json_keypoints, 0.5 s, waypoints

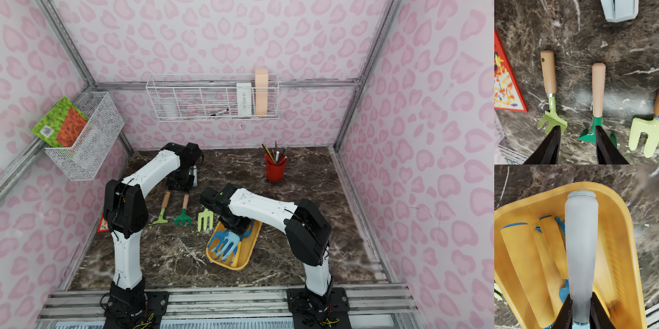R 219 -43 104, 16 -13 -98, -62 -79 1, 18. L 382 210 112, 5 30 -95, 0 -95 -30, 33. Camera -152 -79 873, 66 0 -75, -2 -100 -2
{"right": {"points": [200.0, -26.9, 221.3, 230.4, -28.0, 103.7, 206.9, -57.8, 104.0]}, "left": {"points": [375.6, 173.2, 226.6, 381.8, 184.5, 104.4, 381.7, 234.8, 120.5]}}

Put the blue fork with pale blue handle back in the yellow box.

{"right": {"points": [200.1, -25.1, 184.8, 225.4, -35.6, 67.5, 213.0, -51.2, 68.0]}, "left": {"points": [375.8, 172.9, 226.4, 382.0, 183.9, 104.0, 382.0, 235.2, 120.5]}}
